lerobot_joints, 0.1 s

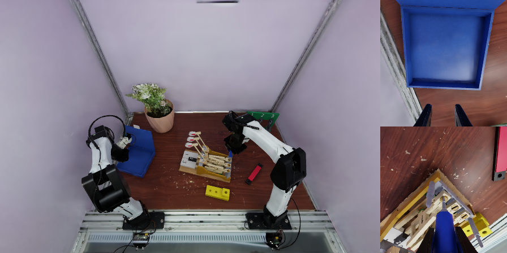R joints 27 106 98 -83 1 82, 305 -152 151, -2 -2 -100, -83 -56 3, 23. L joints 30 90 76 -68 8 46, 276 437 142, 19 -6 -98, -30 -96 0, 24. Camera -123 67 884, 64 1 -77, 0 -100 -1
{"right_j1.pos": 27.3, "right_j2.pos": 106.0, "right_j3.pos": 98.0, "right_j4.pos": -82.9, "right_j5.pos": 0.8, "right_j6.pos": 82.0, "right_grip.pos": 26, "left_j1.pos": 29.6, "left_j2.pos": 89.8, "left_j3.pos": 75.6, "left_j4.pos": -67.6, "left_j5.pos": 8.2, "left_j6.pos": 46.5, "left_grip.pos": 28}

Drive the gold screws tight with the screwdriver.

{"right_j1.pos": 27.1, "right_j2.pos": 105.5, "right_j3.pos": 97.8, "right_j4.pos": -83.2, "right_j5.pos": 0.8, "right_j6.pos": 108.0, "right_grip.pos": 14, "left_j1.pos": 29.6, "left_j2.pos": 89.8, "left_j3.pos": 75.6, "left_j4.pos": -67.6, "left_j5.pos": 8.2, "left_j6.pos": 46.5, "left_grip.pos": 28}
